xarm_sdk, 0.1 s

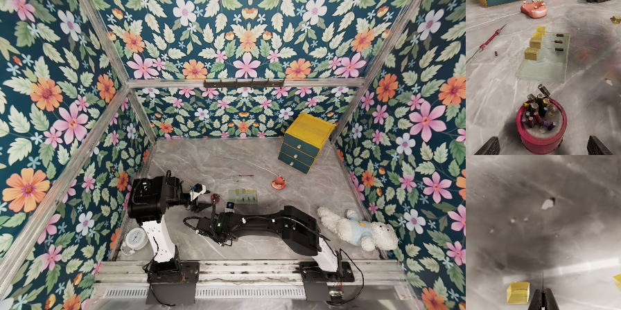R 158 88 32, 34 -6 -94, -17 -99 0, 3. L 310 188 35, 18 -92 -35, -98 -19 0, 69. Camera -113 62 906, 63 0 -78, 0 -100 -1
right.set_servo_cartesian([158.1, 88.1, 32.3, -180.0, -20.1, -9.8])
right.set_gripper_position(23)
left.set_servo_cartesian([310.2, 188.0, 34.8, 179.8, -69.7, -78.8])
left.set_gripper_position(642)

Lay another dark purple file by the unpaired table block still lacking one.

right.set_servo_cartesian([156.1, 88.1, 19.5, -180.8, -19.5, -9.8])
right.set_gripper_position(0)
left.set_servo_cartesian([315.6, 178.5, 31.1, 179.5, -69.4, -77.9])
left.set_gripper_position(644)
